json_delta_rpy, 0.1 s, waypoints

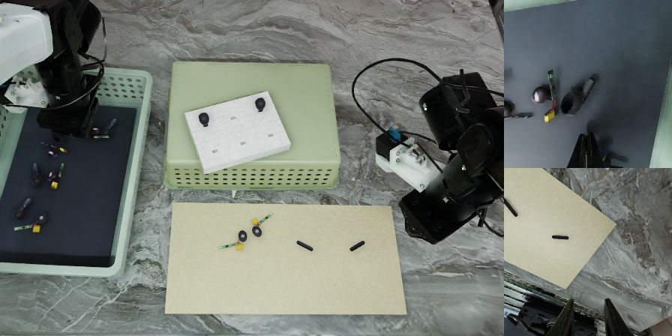R 207 -263 117, -1 0 -100, 54 -84 0, 30. L 400 244 31, -5 8 -100, 98 -17 -6, 3. Camera 4 9 712, 43 -6 -90, -3 -100 6

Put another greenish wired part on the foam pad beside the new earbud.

{"right": {"position": {"x": -0.1, "y": -0.5, "z": 0.1}, "rotation": {"roll": -0.2, "pitch": 0.0, "yaw": 0.0}}, "left": {"position": {"x": -0.3, "y": 2.7, "z": -1.1}, "rotation": {"roll": -0.1, "pitch": -0.4, "yaw": -0.1}, "grip": 0.00}}
